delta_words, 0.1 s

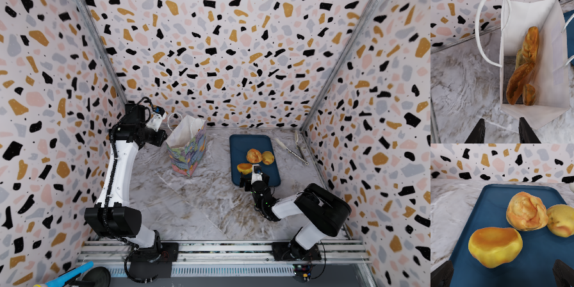R 203 805 472, -7 27 96, 100 0 7, 98. L -221 578 523, 22 73 64, 93 4 -37, 34. Camera 896, 2 77 64, 100 -2 0

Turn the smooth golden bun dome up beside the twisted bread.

R left 11 up 19 away 7 tipaway 5 ccw 4 tipleft 3 open 1 L right 0 open 1
